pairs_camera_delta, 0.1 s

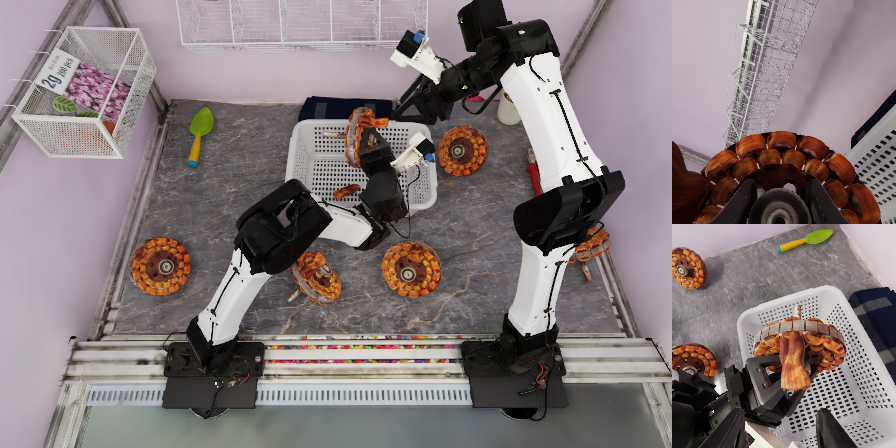R 127 -218 761, -71 20 67, 34 -74 58, 44. L 78 -190 879, -20 -91 37, 34 29 89, 31. Camera 872, -2 -51 -86

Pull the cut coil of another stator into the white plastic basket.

R: position x=+0 y=+0 z=+0 grip=-1 | L: position x=-5 y=-4 z=-10 rotation rx=+1.1 ry=+1.3 rz=-2.0 grip=-31
